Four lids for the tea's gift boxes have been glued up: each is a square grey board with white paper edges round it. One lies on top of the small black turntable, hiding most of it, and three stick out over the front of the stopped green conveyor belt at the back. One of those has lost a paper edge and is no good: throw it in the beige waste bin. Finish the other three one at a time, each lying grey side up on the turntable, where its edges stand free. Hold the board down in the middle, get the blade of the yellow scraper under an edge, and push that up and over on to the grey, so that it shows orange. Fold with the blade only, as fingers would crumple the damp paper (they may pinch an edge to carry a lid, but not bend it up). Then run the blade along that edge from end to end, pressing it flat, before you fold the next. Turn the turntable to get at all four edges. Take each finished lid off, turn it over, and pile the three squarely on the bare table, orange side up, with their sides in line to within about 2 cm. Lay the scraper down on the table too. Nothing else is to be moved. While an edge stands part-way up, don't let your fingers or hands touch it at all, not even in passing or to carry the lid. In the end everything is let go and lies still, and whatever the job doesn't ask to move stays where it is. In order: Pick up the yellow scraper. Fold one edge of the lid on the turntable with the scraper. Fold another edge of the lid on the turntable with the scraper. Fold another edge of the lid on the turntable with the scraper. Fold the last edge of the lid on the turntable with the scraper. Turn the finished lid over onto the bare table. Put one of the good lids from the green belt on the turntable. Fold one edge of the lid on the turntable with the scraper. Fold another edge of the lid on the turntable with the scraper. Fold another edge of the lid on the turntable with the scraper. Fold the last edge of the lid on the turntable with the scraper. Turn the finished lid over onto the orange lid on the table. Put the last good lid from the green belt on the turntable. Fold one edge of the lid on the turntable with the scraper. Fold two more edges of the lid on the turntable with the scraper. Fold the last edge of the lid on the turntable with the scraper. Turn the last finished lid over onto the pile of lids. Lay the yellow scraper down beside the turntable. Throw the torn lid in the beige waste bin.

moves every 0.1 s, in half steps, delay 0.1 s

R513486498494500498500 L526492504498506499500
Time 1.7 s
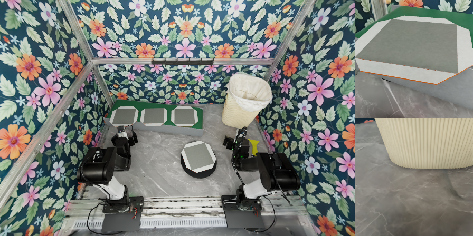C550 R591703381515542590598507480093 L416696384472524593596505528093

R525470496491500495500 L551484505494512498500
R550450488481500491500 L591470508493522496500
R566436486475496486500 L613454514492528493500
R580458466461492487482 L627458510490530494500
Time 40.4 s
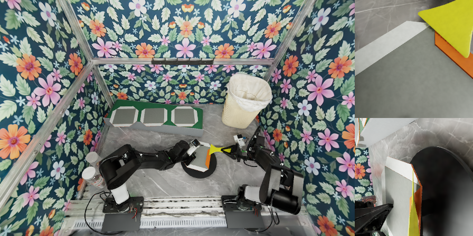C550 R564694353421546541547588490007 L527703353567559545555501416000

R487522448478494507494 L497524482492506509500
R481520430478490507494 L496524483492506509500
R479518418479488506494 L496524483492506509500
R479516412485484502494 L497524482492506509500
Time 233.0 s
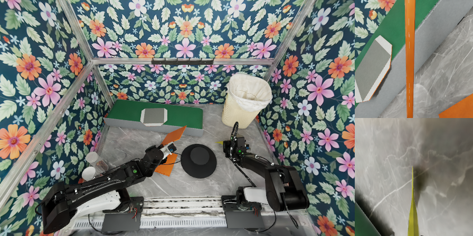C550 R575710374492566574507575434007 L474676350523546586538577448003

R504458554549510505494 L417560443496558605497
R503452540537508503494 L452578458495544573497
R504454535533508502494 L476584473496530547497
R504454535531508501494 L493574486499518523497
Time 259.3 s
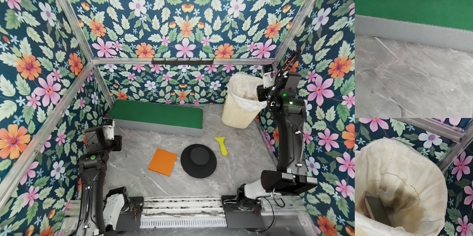C550 R603611395520539590592461496040 L422662353498564577600501502039

hold
R500496500
R501496498
R501496498
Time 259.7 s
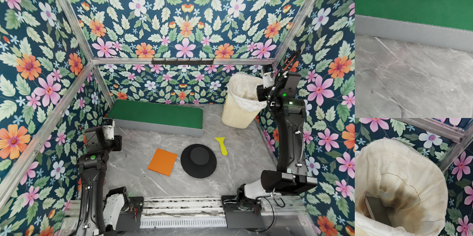C550 R603611395520539590592461496040 L422662353498564577600501502039

R500496500
R500496500
hold
hold
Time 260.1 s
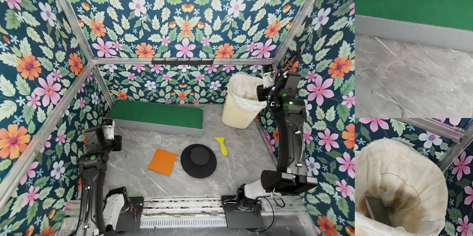C550 R603611395520539590592461496040 L422662353498564577600501502039

hold
hold
hold
hold
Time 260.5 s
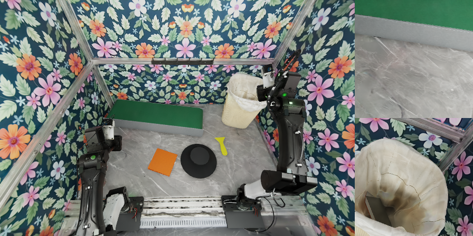C550 R603611395520539590592461496040 L422662353498564577600501502039

done
